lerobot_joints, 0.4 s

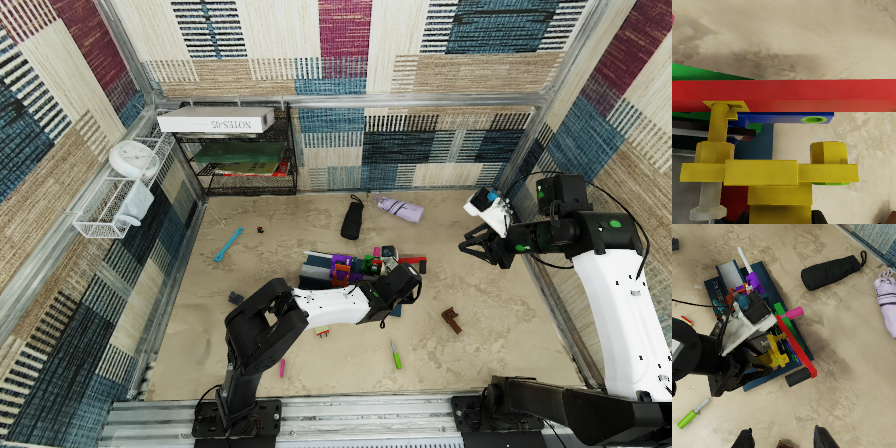R joints -3 72 90 -76 -38 -43, 271 -213 327, 44 59 -68, 79 -61 -2, 32. L joints -61 111 72 -5 -19 -49, 302 -109 89, 61 -41 -68, -19 -90 38, 27. Camera -109 69 863, 63 0 -78, -2 -100 -1
{"right_j1.pos": -2.8, "right_j2.pos": 72.1, "right_j3.pos": 90.2, "right_j4.pos": -76.0, "right_j5.pos": -37.6, "right_j6.pos": -43.4, "right_grip.pos": 36, "left_j1.pos": -60.7, "left_j2.pos": 111.2, "left_j3.pos": 71.7, "left_j4.pos": -5.4, "left_j5.pos": -19.0, "left_j6.pos": -48.8, "left_grip.pos": 30}

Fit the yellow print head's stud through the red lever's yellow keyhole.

{"right_j1.pos": -2.8, "right_j2.pos": 72.1, "right_j3.pos": 90.2, "right_j4.pos": -76.0, "right_j5.pos": -37.6, "right_j6.pos": -43.4, "right_grip.pos": 36, "left_j1.pos": -59.8, "left_j2.pos": 111.7, "left_j3.pos": 72.0, "left_j4.pos": -4.3, "left_j5.pos": -17.7, "left_j6.pos": -47.8, "left_grip.pos": 24}
